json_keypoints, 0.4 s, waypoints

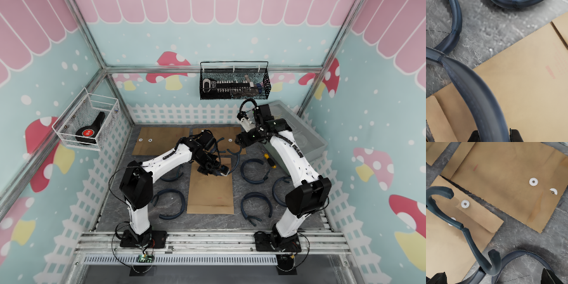R 394 -141 268, 44 38 -81, 60 -80 -4, 70. L 281 -17 141, -3 -50 -87, -85 46 -24, 21. Camera -151 -6 914, 63 1 -78, 2 -100 1
{"right": {"points": [341.1, -186.3, 365.1, 367.6, -105.2, 269.5, 421.3, -177.1, 265.6]}, "left": {"points": [284.8, 42.4, 244.7, 263.8, -8.1, 136.0, 298.5, -26.9, 145.6]}}

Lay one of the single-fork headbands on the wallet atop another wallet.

{"right": {"points": [320.9, -217.1, 345.9, 332.4, -133.8, 249.1, 396.0, -197.6, 243.8]}, "left": {"points": [331.9, 58.3, 230.7, 320.3, -0.4, 126.2, 338.8, -7.2, 129.9]}}
